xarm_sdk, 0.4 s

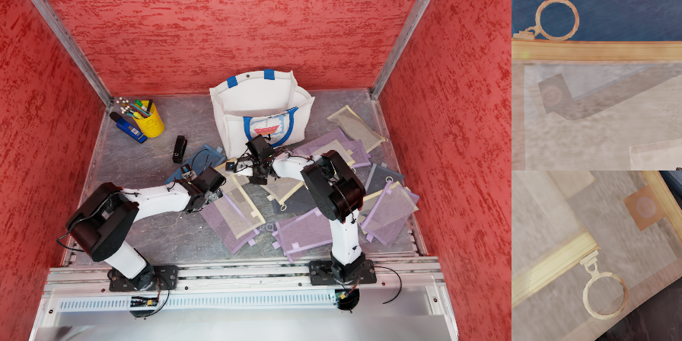R 356 -23 15, 27 41 -87, 96 -5 28, 2. L 273 146 19, 43 12 -89, 43 -90 9, 91. Camera -115 -40 934, 47 -1 -88, -3 -100 -1
right.set_servo_cartesian([356.0, -23.1, 14.9, 162.5, -23.9, 94.5])
right.set_gripper_position(20)
left.set_servo_cartesian([273.0, 146.0, 18.7, 174.2, -25.9, 28.3])
left.set_gripper_position(818)

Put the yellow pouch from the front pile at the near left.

right.set_gripper_position(26)
left.set_servo_cartesian([282.4, 136.4, 42.0, 165.1, -33.4, 33.8])
left.set_gripper_position(810)
